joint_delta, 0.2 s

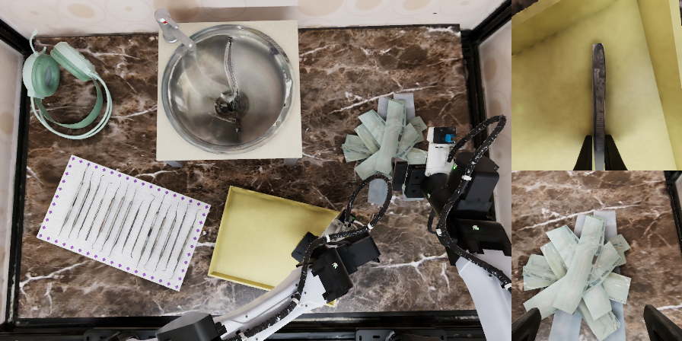R joints -5 89 54 -16 -3 -5, 401 -332 115, 63 0 -78, 1 -100 1, 94. L joints -65 136 109 -59 -3 -27, 206 -120 18, 7 -5 -100, -61 -79 -1, 9. Camera 282 2 885, 13 1 -99, -1 -100 -2

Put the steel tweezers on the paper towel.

L503476529446500502491
